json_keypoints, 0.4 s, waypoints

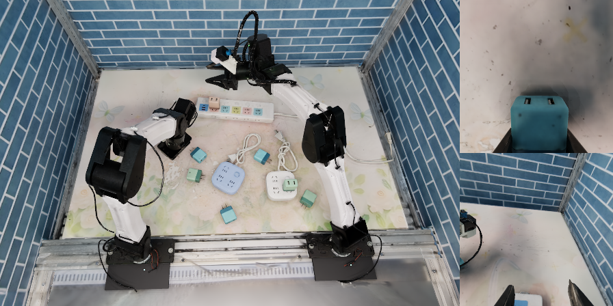R 526 83 209, 17 95 -27, 97 -12 22, 47. L 341 223 21, 16 19 -97, 76 -65 0, 40. Camera -131 50 901, 46 -3 -89, -3 -100 1
{"right": {"points": [505.6, -30.6, 240.8, 493.8, 87.0, 201.7, 558.7, 79.3, 216.1]}, "left": {"points": [322.2, 200.0, 137.7, 364.4, 203.4, 21.5, 318.6, 242.4, 21.5]}}

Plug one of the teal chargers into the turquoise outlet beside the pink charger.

{"right": {"points": [494.1, -29.6, 243.4, 477.8, 86.3, 200.7, 544.1, 79.0, 208.4]}, "left": {"points": [316.0, 201.0, 161.9, 349.7, 215.6, 47.2, 334.5, 228.6, 46.2]}}
